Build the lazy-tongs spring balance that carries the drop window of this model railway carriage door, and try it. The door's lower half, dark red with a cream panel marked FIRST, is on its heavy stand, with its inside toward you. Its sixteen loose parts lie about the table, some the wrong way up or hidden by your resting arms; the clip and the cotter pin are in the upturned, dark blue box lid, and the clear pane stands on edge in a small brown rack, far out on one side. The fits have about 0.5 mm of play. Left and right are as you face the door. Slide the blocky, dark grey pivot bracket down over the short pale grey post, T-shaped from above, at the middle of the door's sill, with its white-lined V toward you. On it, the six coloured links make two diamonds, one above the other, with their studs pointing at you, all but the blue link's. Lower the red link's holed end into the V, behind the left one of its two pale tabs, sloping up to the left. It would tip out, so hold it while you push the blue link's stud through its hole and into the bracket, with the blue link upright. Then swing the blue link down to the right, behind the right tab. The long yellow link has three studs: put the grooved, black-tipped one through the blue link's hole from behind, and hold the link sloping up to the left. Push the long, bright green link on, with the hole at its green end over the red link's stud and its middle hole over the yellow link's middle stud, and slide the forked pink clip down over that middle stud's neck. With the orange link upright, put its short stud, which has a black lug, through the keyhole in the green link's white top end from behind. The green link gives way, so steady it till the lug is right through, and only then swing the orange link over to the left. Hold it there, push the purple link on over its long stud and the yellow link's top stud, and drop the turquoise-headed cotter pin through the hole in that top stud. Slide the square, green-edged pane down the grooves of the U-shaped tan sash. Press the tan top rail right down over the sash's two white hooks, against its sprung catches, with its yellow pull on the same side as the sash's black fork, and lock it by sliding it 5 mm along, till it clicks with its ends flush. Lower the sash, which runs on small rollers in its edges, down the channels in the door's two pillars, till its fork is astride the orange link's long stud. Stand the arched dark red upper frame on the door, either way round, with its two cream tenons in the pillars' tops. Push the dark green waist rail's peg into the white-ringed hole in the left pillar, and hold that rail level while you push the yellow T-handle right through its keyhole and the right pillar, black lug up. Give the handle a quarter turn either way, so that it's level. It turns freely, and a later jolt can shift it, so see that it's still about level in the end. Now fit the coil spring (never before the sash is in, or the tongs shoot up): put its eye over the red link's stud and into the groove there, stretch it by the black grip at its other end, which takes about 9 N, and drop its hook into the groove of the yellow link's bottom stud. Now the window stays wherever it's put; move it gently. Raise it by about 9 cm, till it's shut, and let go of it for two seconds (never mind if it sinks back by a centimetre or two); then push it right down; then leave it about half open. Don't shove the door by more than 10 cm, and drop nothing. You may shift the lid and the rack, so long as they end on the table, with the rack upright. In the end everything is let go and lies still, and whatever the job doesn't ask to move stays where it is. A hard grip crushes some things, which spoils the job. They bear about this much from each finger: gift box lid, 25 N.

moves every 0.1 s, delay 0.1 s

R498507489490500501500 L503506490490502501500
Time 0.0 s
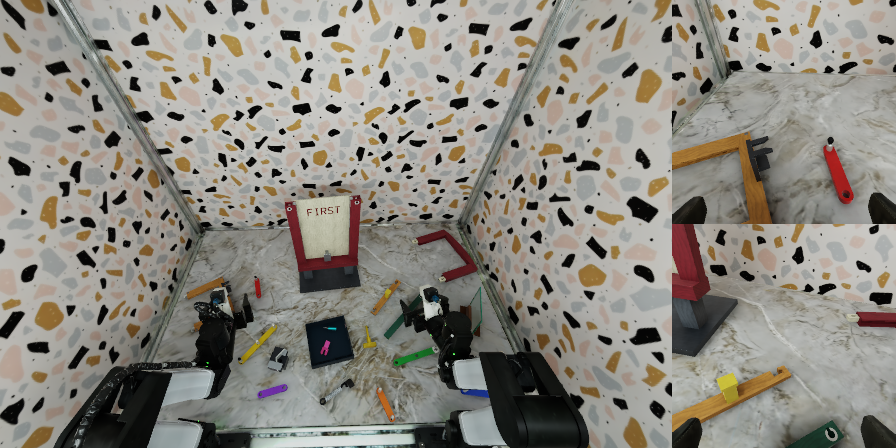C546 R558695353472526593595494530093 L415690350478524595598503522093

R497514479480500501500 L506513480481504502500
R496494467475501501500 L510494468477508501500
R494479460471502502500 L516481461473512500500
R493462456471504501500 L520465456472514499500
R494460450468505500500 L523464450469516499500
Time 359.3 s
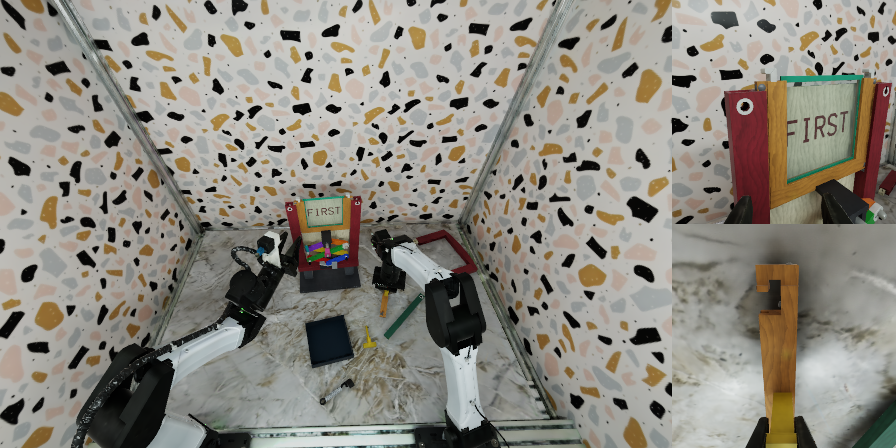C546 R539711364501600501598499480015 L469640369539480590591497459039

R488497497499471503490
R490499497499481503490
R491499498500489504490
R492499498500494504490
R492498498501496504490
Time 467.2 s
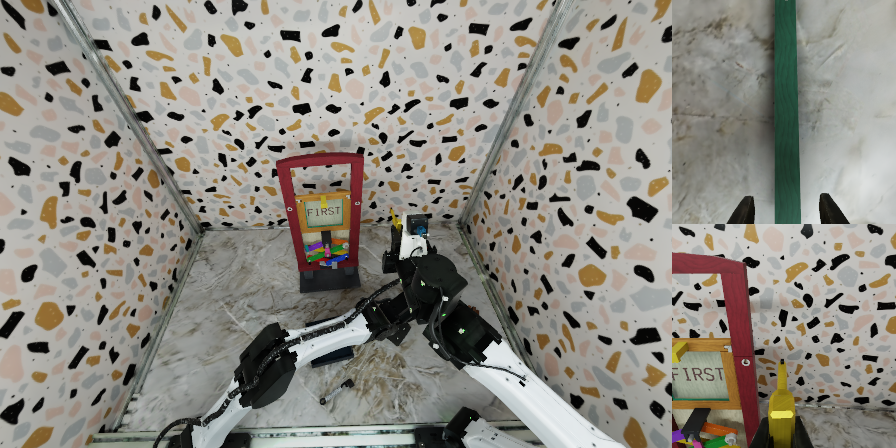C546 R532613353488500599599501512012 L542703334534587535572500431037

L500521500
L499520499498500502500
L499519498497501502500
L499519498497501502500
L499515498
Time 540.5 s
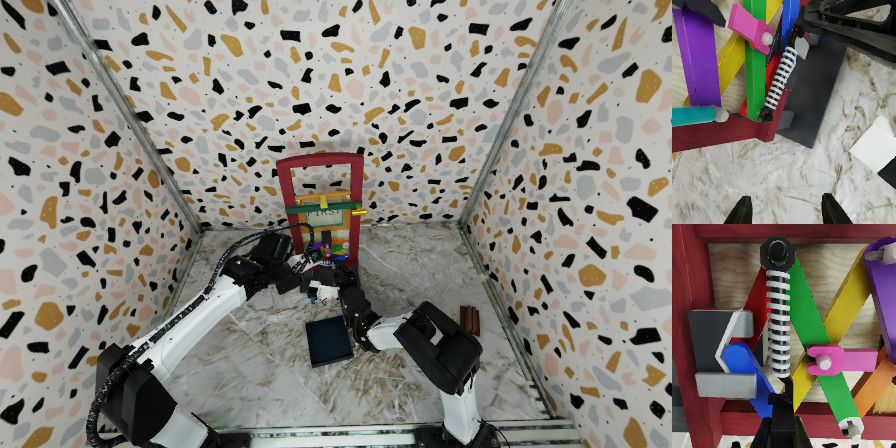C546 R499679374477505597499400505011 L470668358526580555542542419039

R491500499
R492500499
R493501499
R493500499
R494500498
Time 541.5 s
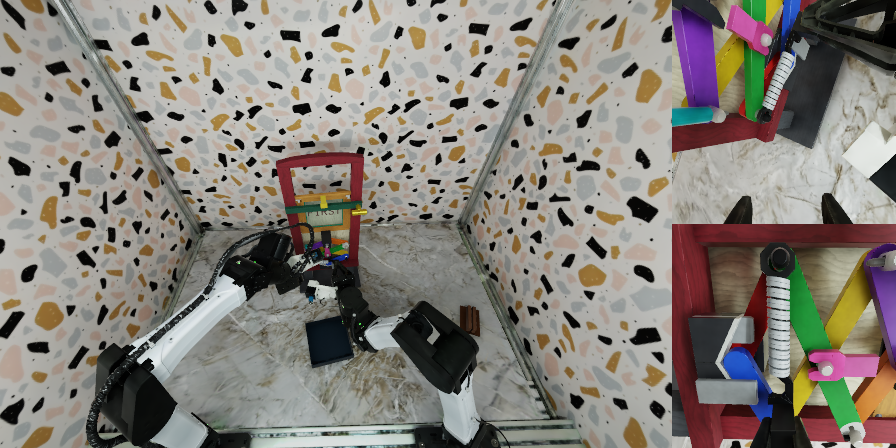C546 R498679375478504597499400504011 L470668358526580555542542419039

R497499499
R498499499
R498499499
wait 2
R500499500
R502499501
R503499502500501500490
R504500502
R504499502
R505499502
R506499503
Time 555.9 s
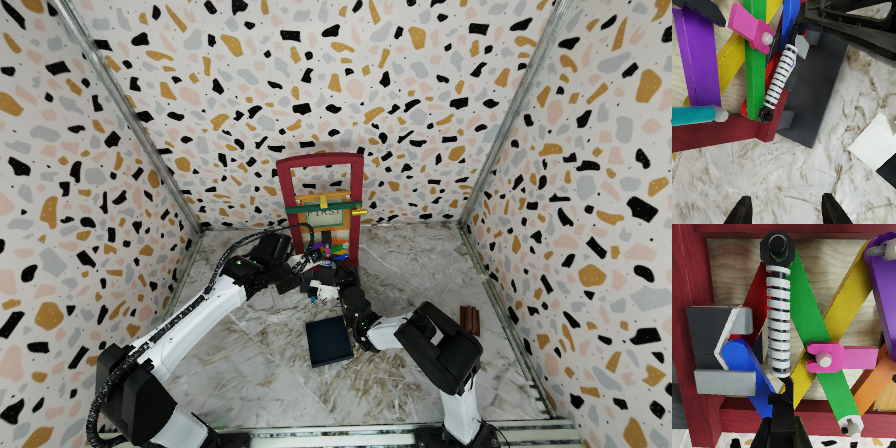C546 R499679374478505597499400505011 L470668358526580555542542419039

R487501499500497501490
R487500499501497501490
R487501499500497501490
R489501499501497502490
R491500499501497502490
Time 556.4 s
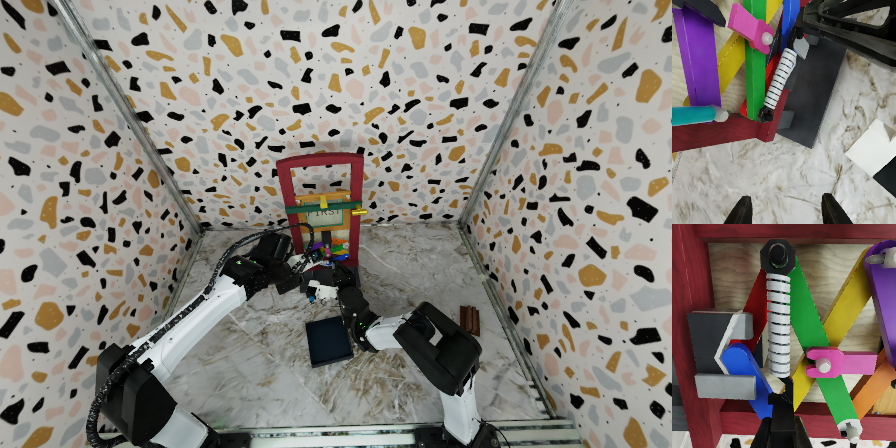C546 R498679374478505597499400505011 L470668358526580555542542419039

R493500499501497502490
R493500498501497501490
R493500498500497501490
R494499498
R494499498
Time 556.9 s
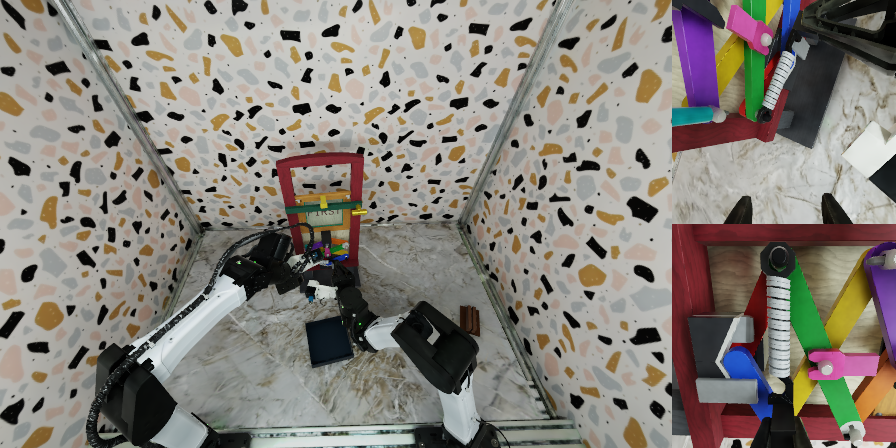C546 R498679375478504598500400504011 L470668358526580555542542419039

R495499498
R495499499
R496499499
R496499499
R497499499
R497499499
R498499499
R498499499
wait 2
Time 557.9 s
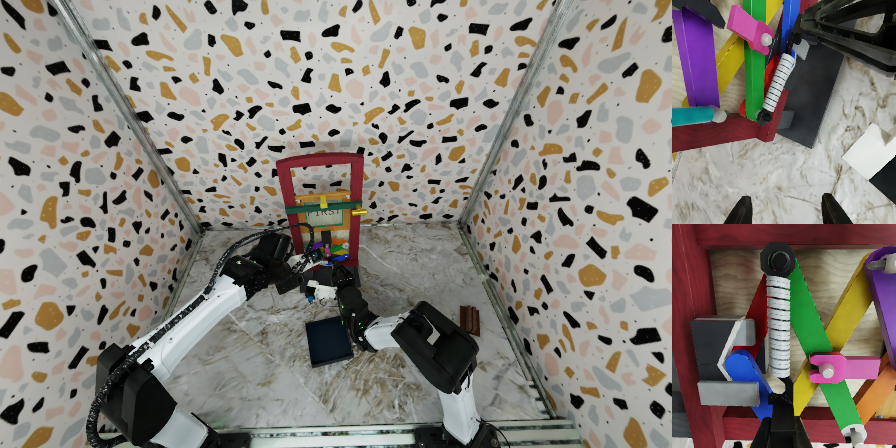C546 R497679375478505597500400505011 L470668358526580555542542419039

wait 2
R502499501
R503499502
R504499502
R505499502
R505499502
R506499503
R508499503
R509499503
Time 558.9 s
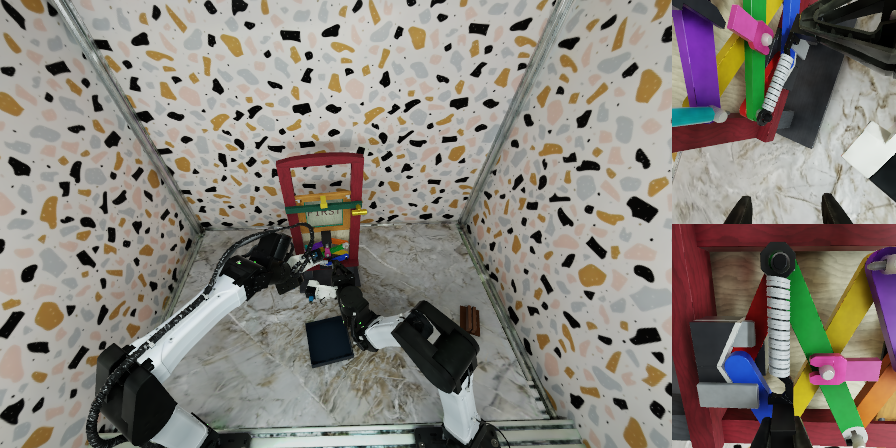C546 R497680375476505597500400505011 L470668358526580555542542419039

R511499503501501499490
R512498503
R513498502501502498490
R514498502501503498490
R516498502501503497490
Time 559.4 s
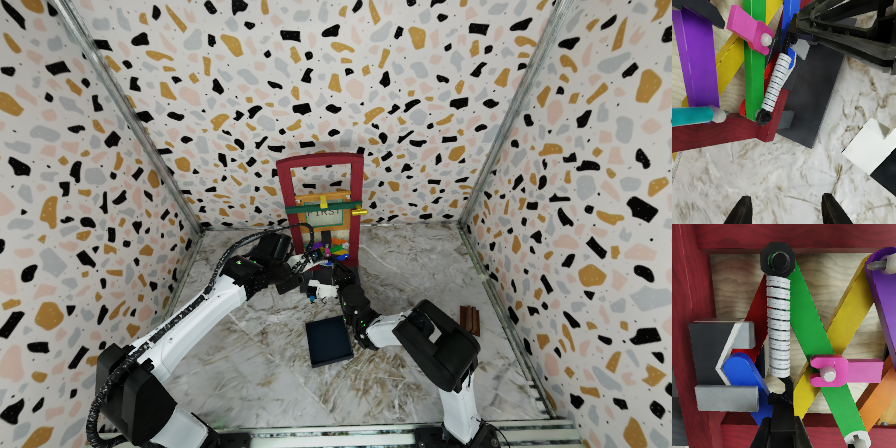C546 R497680376473505596500400505011 L470668358526580555542542419039

R517497502501503497490
R518497502501504497490
R518497502501504497490
R517498502501504497490
R517498501501504497490
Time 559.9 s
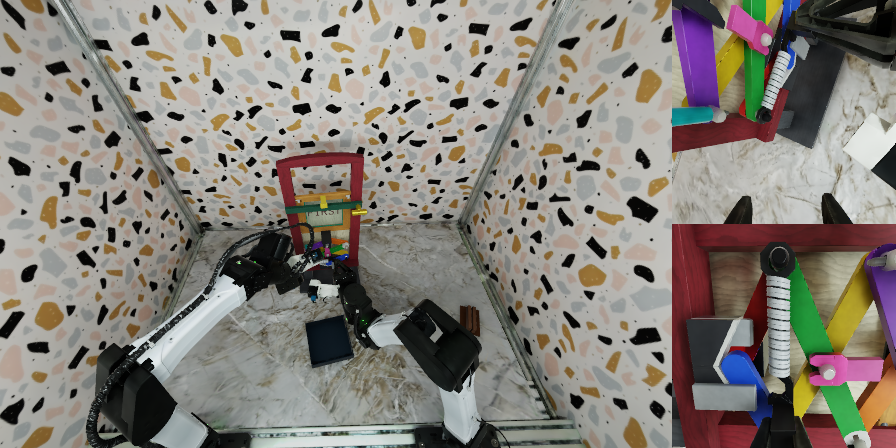C546 R498679376472505596499400505011 L470668358526580555542542419039

R516498501501505497490
R516498501500505497490
R516498501500505497490
R515499502500505498490
R513500503500505499490
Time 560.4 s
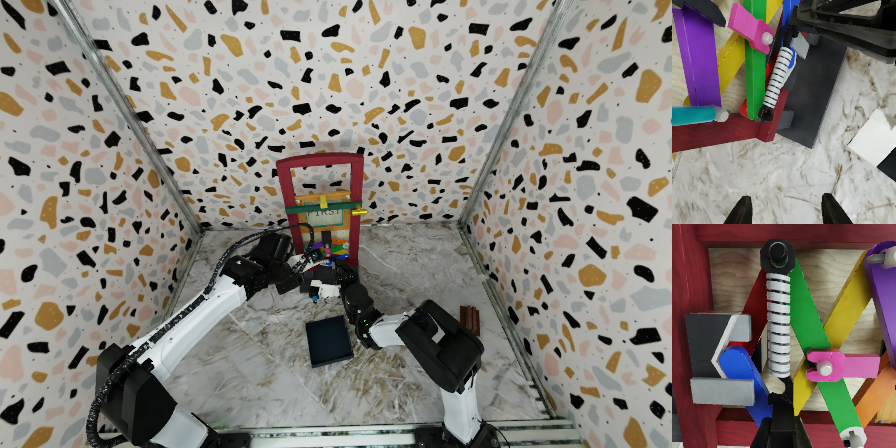C546 R499679376472505596498400504011 L470668358526580555542542419039

R510500503500504499490
R509500503500504499490
R508500503500504500490
R507501503500503500490
R507501502500503500490
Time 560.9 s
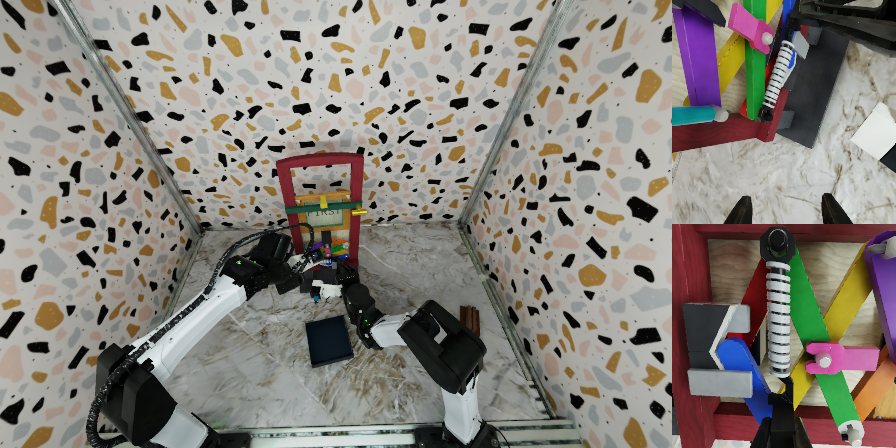C546 R500679376473505596497400504011 L470668358526580555542542419039

R507501502500503500490
R506501502500503500490
R505501502
R505501502
R505501502
R504501502
R504501502
R504501502
R503501502
R503501502
R505499502500502499490
R507498503500503497490
R512494504500504494490
R516491505501505492490
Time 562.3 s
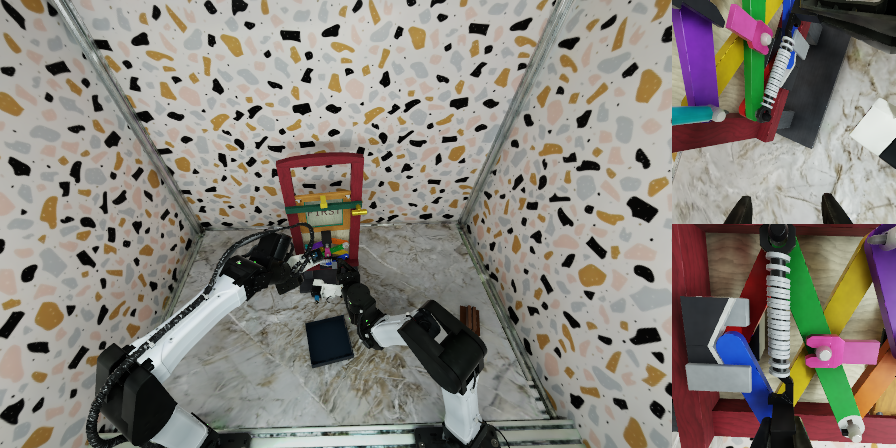C546 R501678376474505596496400504011 L470668358526580555542542419039

R521490506501506492490
R524489507501507492490
R527489508501508494490
R531489509501509495490
R534490511501509497490
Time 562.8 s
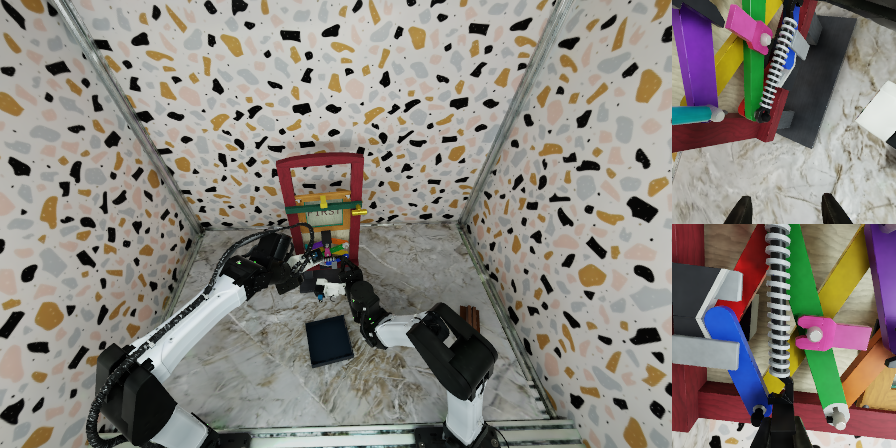C546 R504676376476506597488401503011 L470668358526580555542542419039

R537490513502510498490
R539491514502511499490
R541492514502512500490
R539492514502513500490
R540493514502513500490
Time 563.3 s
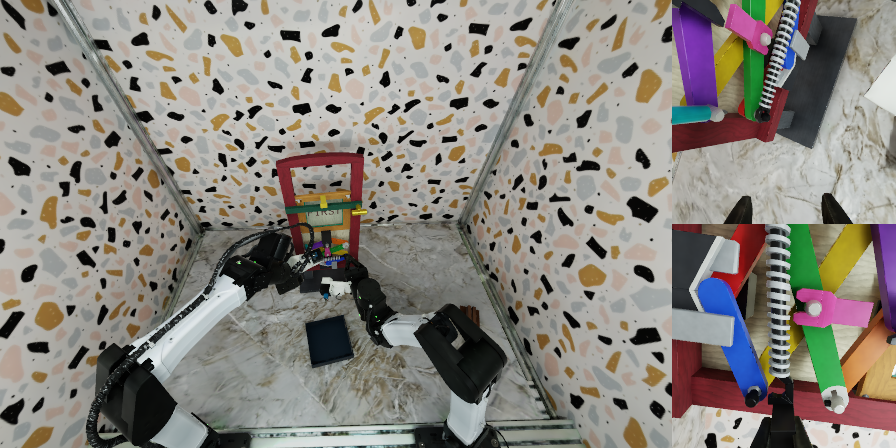C546 R507675377474506596487401503011 L470668358526580555542542419039

R540494515502513501490
R540495515502514501490
R540496515502514502490
R540497514501514502490
R540498514501514502490
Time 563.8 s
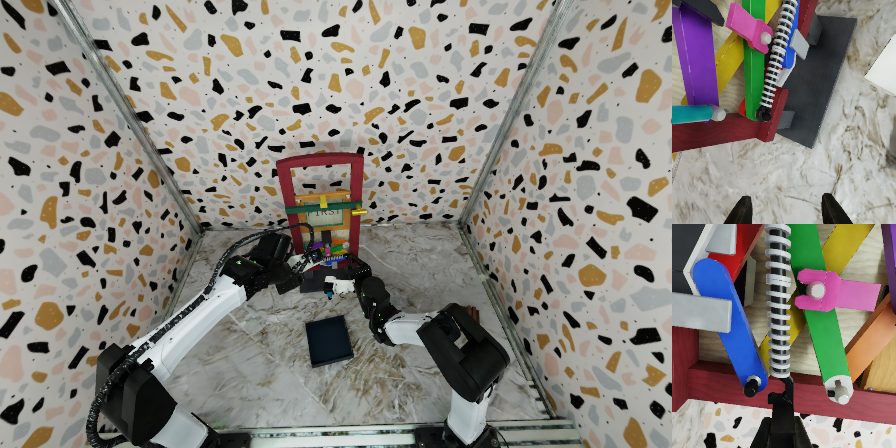C546 R510675378474506596487401503011 L470668358526580555542542419039

R540498514501514502490
R540498514501514502490
R539497514502515502490
R537497513502515501490
R537497513502515501490
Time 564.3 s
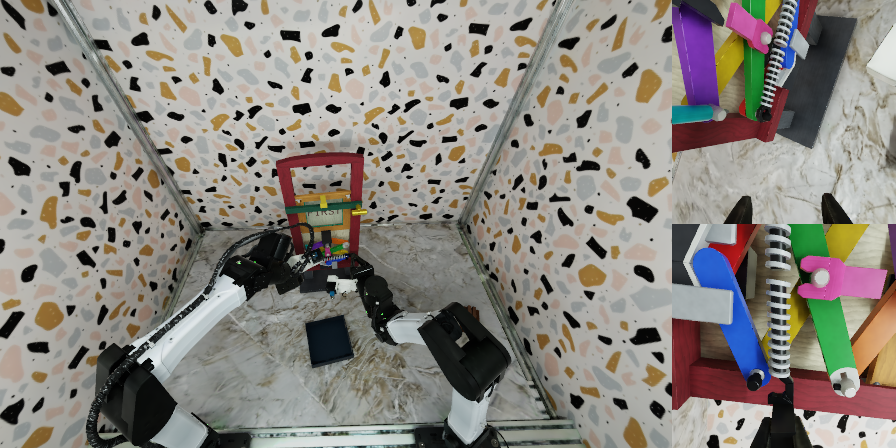C546 R511675378473506596489401503011 L470668358526580555542542419039

R537497513502515501490
R536496513502515501490
R536497513502515501490
R536497513502515501490
R536497513502515501490
R536497513502515501490
R535497513502515501490
R534498513502515502490
R534499513501515503490
R533500513501515503490
R532501513501515504490
R532502513501515505490
R532503513501515505490
R532504514501515506490
R533504514502515506490
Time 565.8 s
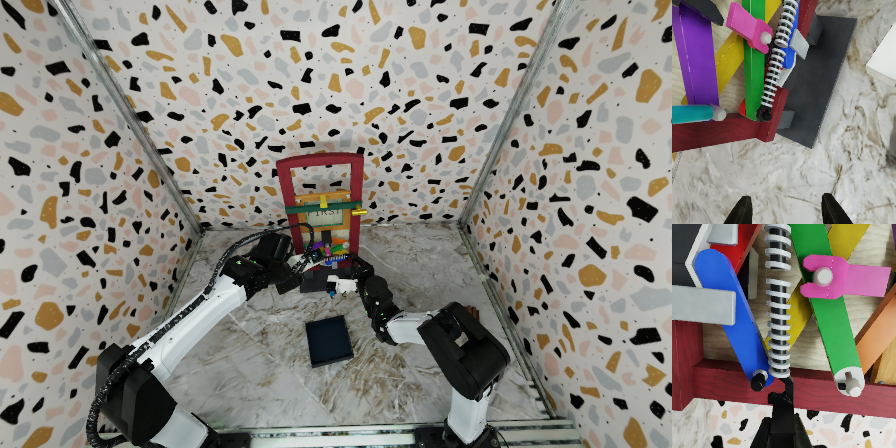C546 R511676379473507596491401504011 L470668358526580555542542419039

R534505514502515506490
R535505514502515506490
R536505514501515506490
R536505513501515505490
R535506514500515506490
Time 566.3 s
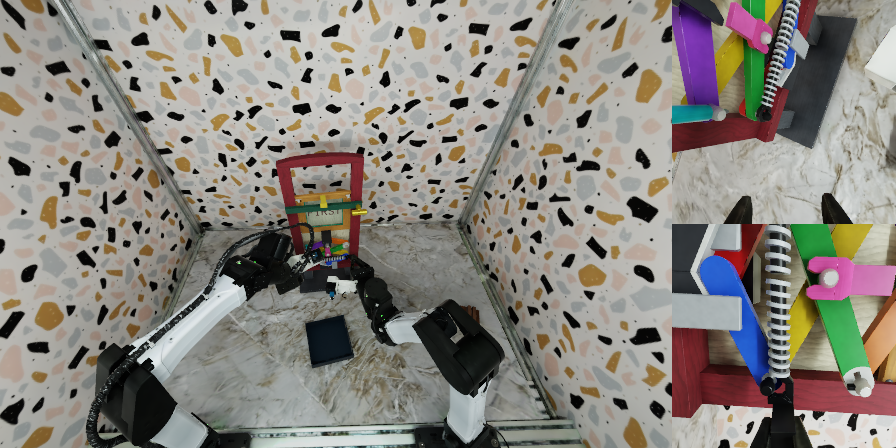C546 R511677379472505596495400504011 L470668358526580555542542419039

R535507514500515506490
R535507514500515506490
R535507513500515506490
R535507513500515506490
R535508514500515506490
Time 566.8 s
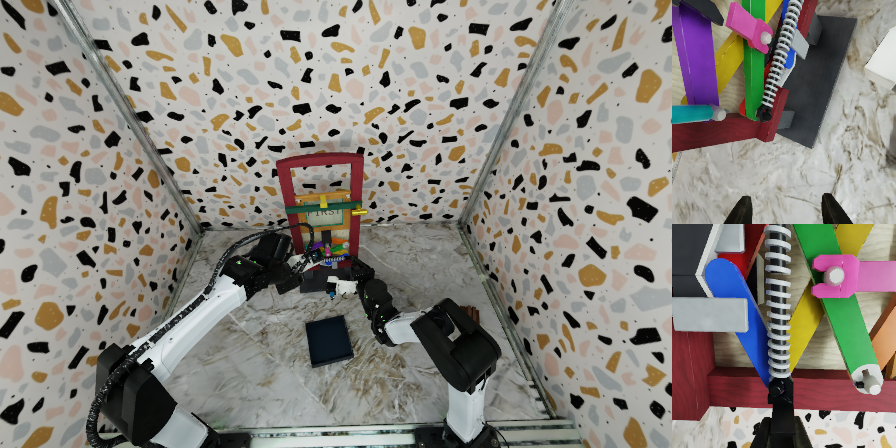C546 R511679379472505596499400505011 L470668358526580555542542419039

R535507514500515505490
R535508513500515505490
R535507513500515505490
R535507513499515505490
R535507513499515505490
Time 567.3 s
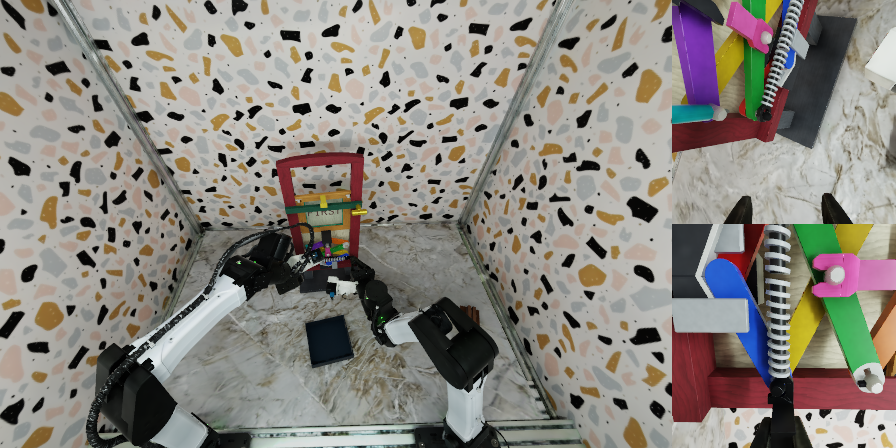C546 R511679379472504596500400504011 L470668358526580555542542419039

R535507513499515505490
R535507513499515505490
R535507513499515505490
R535507513499515505490
R535507513499515505490
R535507513499515505490
R535507513499515505490
R535507513499515505490
R535507513499515505490
R535507513499515505490
R535507513499515505490
R535507513499515505490
R535507513499515505490
R535507513499515505490
R533507513499515504490
R532508512498514504490
R529508511498513504490
R526508510498511503490
R523509509498510503490
R520509508498509502490
R517509507498508502490
R514510506497506501490
R511510505497505501490
R508511504497504500490
R505511503497502500490
R502511502497501499490
R502511502497501499490
R499512501497500499490
R497512500496499499490
R497512500496499499490
R496512500496498498490
R495512500496498498490
R495513500496498498490
R495512500496498498490
R495512500496498498490
R495512500496498498490
R495513500496498498490
R495513500496498498490
R495512500496498498490
R495513500496498498490
R496514499496498498490
R498516499495499498490
R500517499495499497490
R501519499494500497490
R501519498494500497490
R501519499494500497490
R501519499494500497490
R501519499494499497490
R501519498494499497490
R501519498494500497490
R501519498494500497490
R501519499494500497490
R500520498494499496490
R499522497493499496490
R499524497493499496490
R499525496492499496490
R499525496492499496490
R499525496492499495490
R499525496492499496490
R499525496492499496490
R499525496492499496490
R499525496492499496490
R499525496492499496490
R499525496492499496490
R499525496492499496490 L507498501500501499500
R499525496492499496490 L514497503
R499525496492499496490 L524494507500502497500
R499525496492499496490 L530493510500502495500
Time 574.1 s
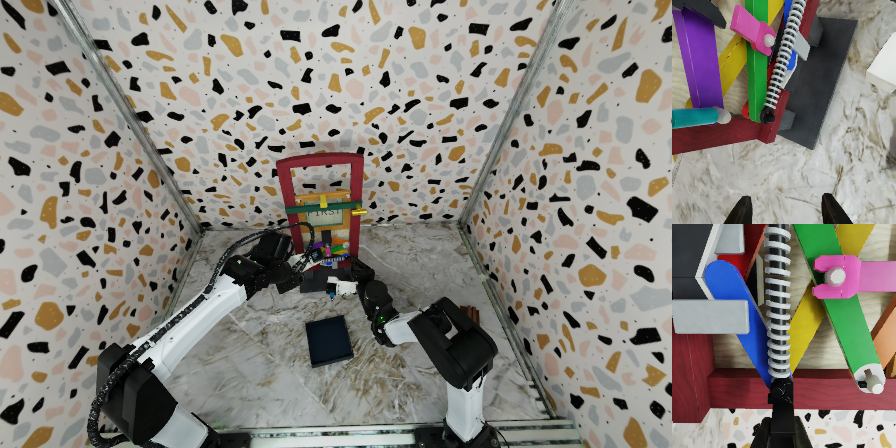C546 R511679379472503596500400504011 L471667359526579555541542419039

R499525496492499496490 L526496507499502496500
R499525496492499496490 L522497505498501496500
R499525496492499496490 L521497504498501496500
R499525496492499496490 L521497504499501496500
R499525496492499496490 L519499502498501496500
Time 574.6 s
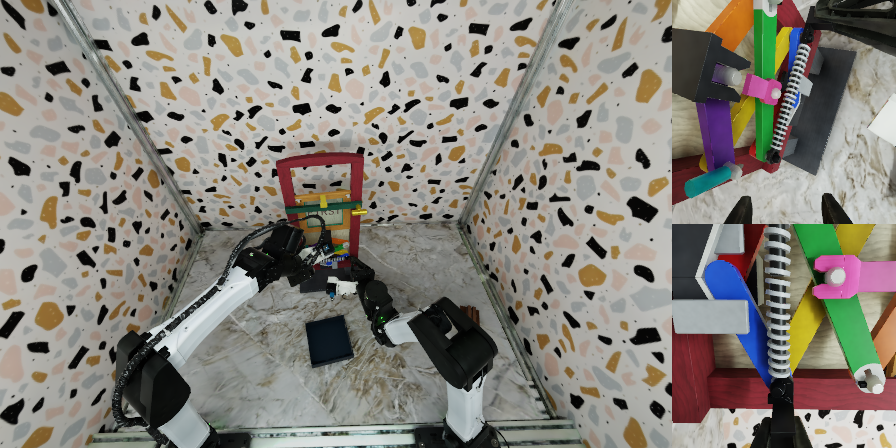C546 R511679379472503596500400504011 L479665363530578556541542419039

R499525496492499496490 L516500501498501496500
R499525496492499496490 L515499502498501496500
R499525496492499496490 L515498502498501497500
R499525496492499496490 L516498502499501497500
R499525496492499496490 L516499501498501497500
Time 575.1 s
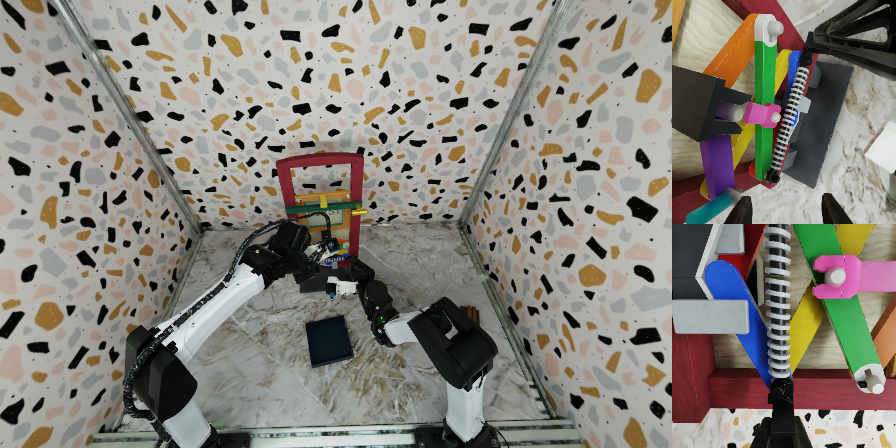C546 R511679379472503596500400504011 L483664365532577555541541419039

R499525496492499496490 L512501500498501497500
R499525496492499496490 L510501500498500497500
R499525496492499496490 L507502499
R499525496492499496490 L507502499
R499525496492499496490 L507501499
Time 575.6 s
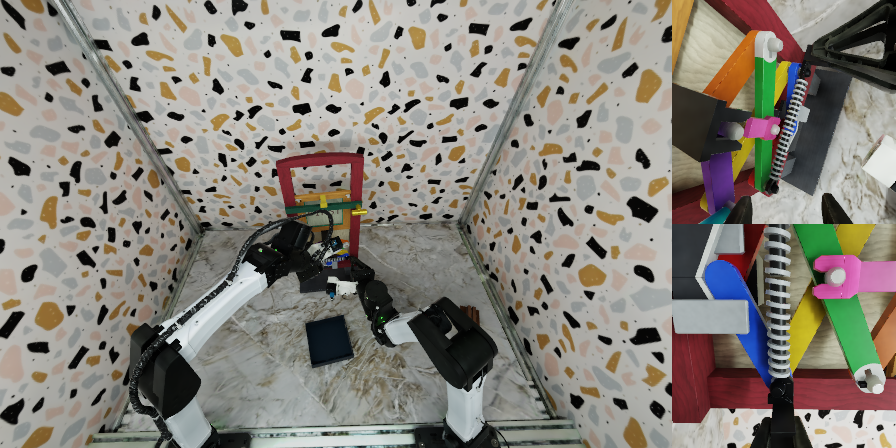C546 R511679379472503596500400503011 L484663365534576555542540418039

R499525496492499496490 L507501499
R499525496492499496490 L506501499
R499525496492499496490 L504501499
R499525496492499496490
R499525496492499496490
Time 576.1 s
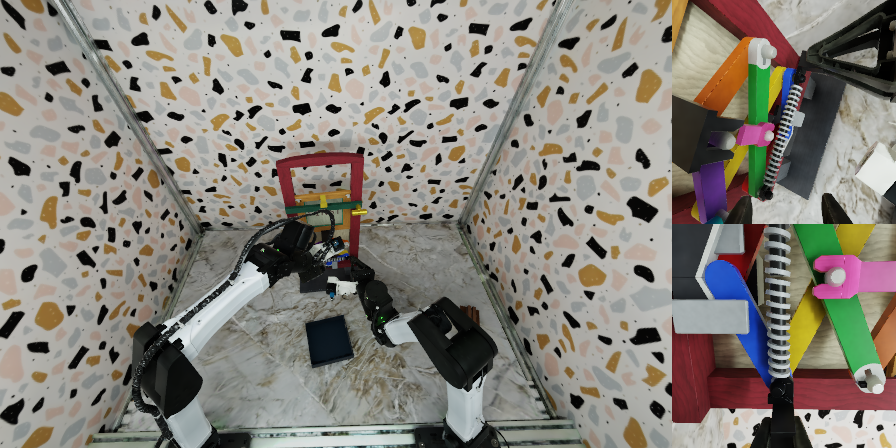C546 R511679379472503596500400503011 L486664365535577554542539418039

R499525496492499496490
R499525496492499496490
R500525497492499496490
R502524498492500496490
R504524498493501496490
R506523499493502496490
R508522500493502496490
R510521501493503496490
R511520501494504497490
R514520502494505497490
R516519503494506497490
R518518504494507497490
R520517504495508497490
R521516505495509497490
R523516506495510497490
R525515507495510498490
R526515508496511498490
R527514509496511498490
R527514509496511498490
R528514510496510498490
R528514511496510498490
R528513511496510498490
R528513511496511498490
R528514511496511498490
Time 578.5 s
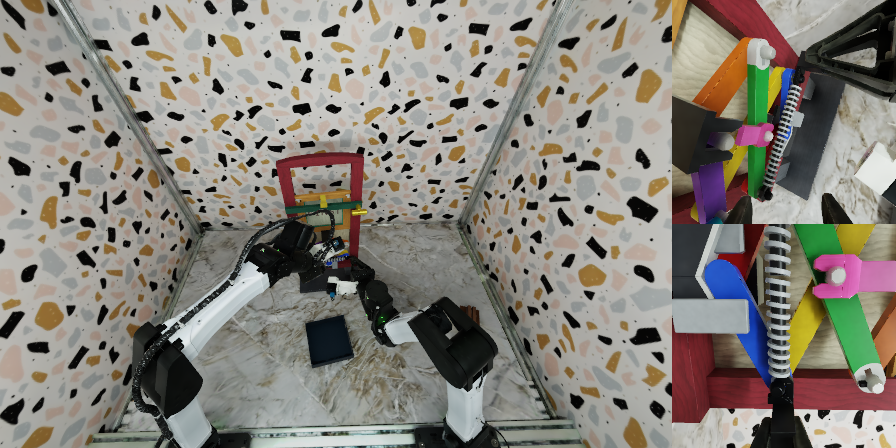C546 R511679379471503596500400503011 L486664365535577554542538418039

R528514511496511498490
R528514510496511498490
R528514511496511498490
R528514510496511498490
R528513511496511498490
R528514510496511498490
R529513511496511498490
R531513512496512498490
R532513513496512498490
R533512513496513498490
R533512513496513498490
R533512514496513498490
R533512514496513498490
R533512514496513498490
R533512513496513498490
R533512513496513498490
R533512513496513498490
R533512513496513498490
R533512513496513498490
R533512513496513498490
R532512514496513498490
R532513514496513498490
R531514515496513498490
R530515516496513498490
R530515516496513498490
R530515517496513498490
R530516516496513498490
R529516516496513498490
R530515516496513498490
R530515516496513498490
R530516516496513498490
R530516516496513498490
R530515516496513498490
R530516516496513498490
R530514516497513498490
R530513516497513498490
R530509516497513497490
R530506516498514496490
R529503516498514495490
R530499516499514494490
R530496516500514493490
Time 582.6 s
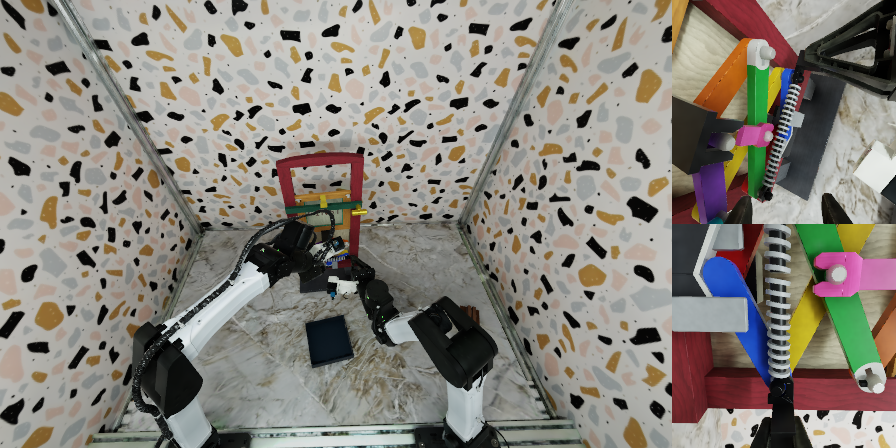C546 R511679379471503596499400503011 L486664365535577554542538418039

R530493515500514493490
R529492515500514493490
R528491515501514493490
R525492514501514494490
R523493514501514495490
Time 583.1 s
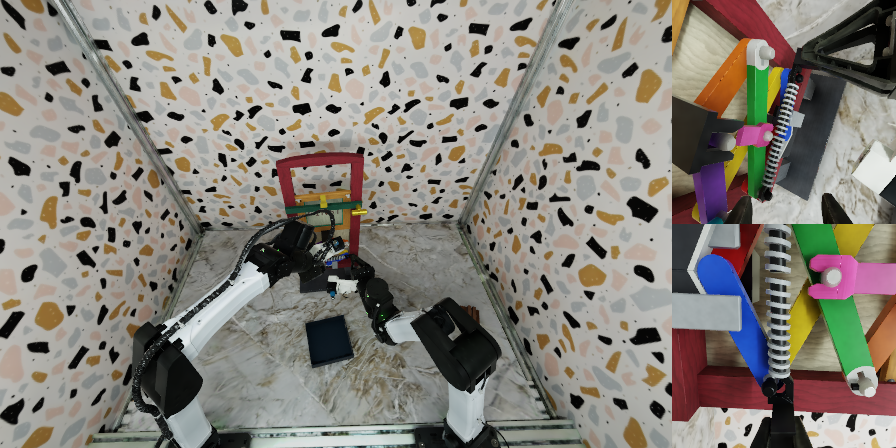C546 R511677379471504596495400502011 L486664365535577554542538418039

R521494513501515496490
R519495512500515497490
R520496512500515498490
R521497512500515498490
R522497512500515499490
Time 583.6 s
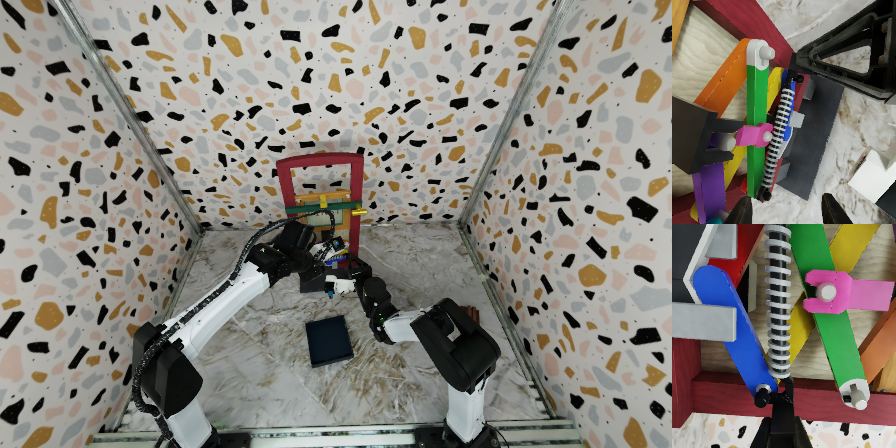C546 R509677380471504596492400501011 L486664365535577554542538418039

R524497512500515499490
R525497512500515499490
R525497512500515499490
R525497512500515499490
R525497512500515499490
R525497512500515499490
R525497512500515499490
R526498512500515499490
R526498512500515499490
R526498511500515499490
R526498510501515499490
R527499509500515499490
R527499509501515499490
R528499508500514499490
R528500507500514499490
R528500506500514499490
R529500505500514499490
R529501505500514499490
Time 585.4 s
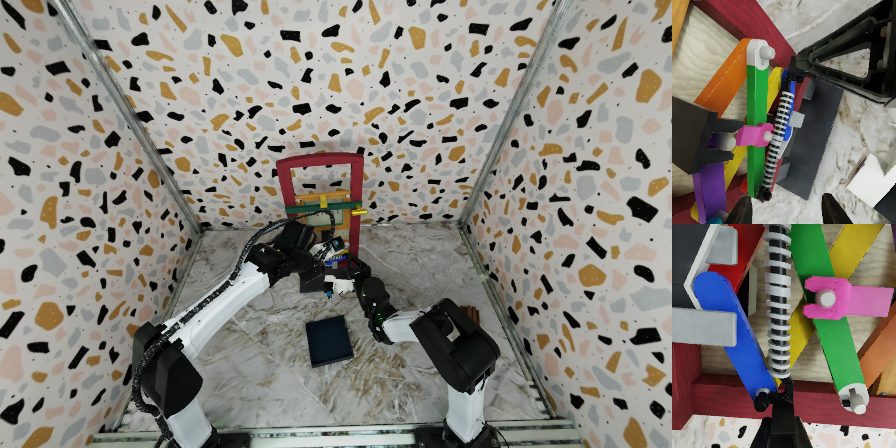C546 R509676379471504596492400502011 L486664365535577554542538418039

R528501505500514499490
R528500506500514499490
R527500506500514499490
R527501506500514499490
R527501506500514499490
R527501506500514499490
R527500506500514499490
R527500506500514499490
R527500506500514499490
R527501505500514499490
R527501505500514499490
R527501504500514499490
R527501503500513499490
R527502502500513499490
R527502501500513499490
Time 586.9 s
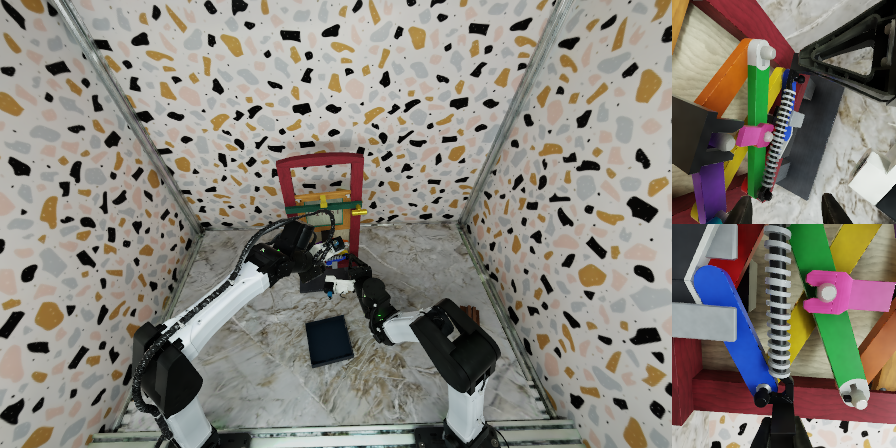C546 R509677379472503596492400501011 L486664365535577554542538418039

R526502502500513499490
R525502502500513499490
R523502503499512498490
R522502503499512498490
R522502504499512498490
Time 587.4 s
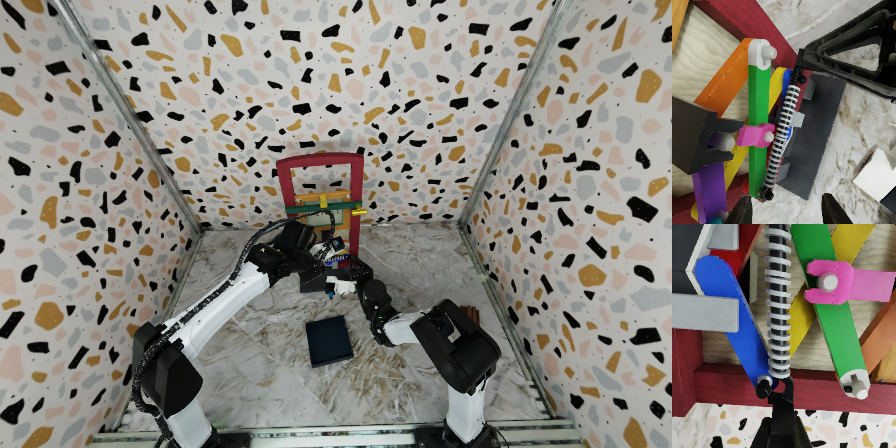C546 R510677378474503596493400501011 L486664365535577554542538418039

R522502504499511498490
R522502504499511498490
R522502504499511498490
R522502504499511498490
R522502504499511498490
R523502505499512498490
R524502506499512498490
R524501507499512498490
R524501508499512498490
R523501510499512498490
R523501511499512498490
R522501511499512498490
R522501512499512498490
R522501512499512498490
R523501511499512498490
R523501511499512498490
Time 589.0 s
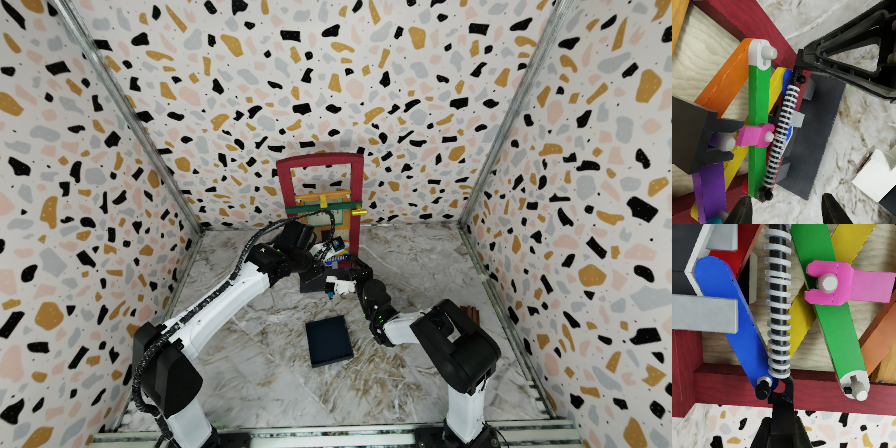C546 R510677379474503597493400501011 L486664365535577554542538418039

R523501511500512498490
R523501511499512498490
R523501511500512499490
R523501511500512499490
R523501511499512498490
R524501512500512498490
R525501513500512498490
R525501513500512499490
R526501514499512499490
R526501514499512499490
R526502515499512499490
R526503515499512500490
R526504514499512501490
R526505514499512502490
R526507514499512502490
R526508514499512503490
R526508514499512504490
R526509514499512504490
R526510514499512504490
R527510514499512504490
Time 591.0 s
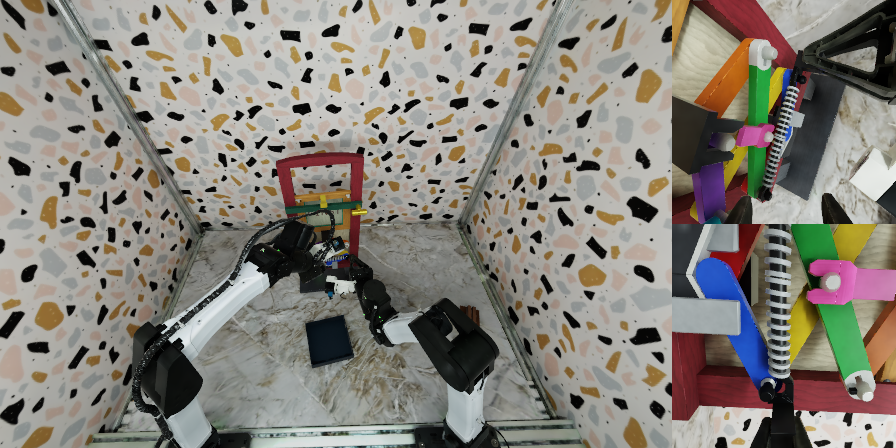C546 R510677379474503597495400502011 L486664365535577554542538418039

R527511514499512504490
R527512513498512504490
R527513513497512504490
R527515513496512503490
R527516513496512503490
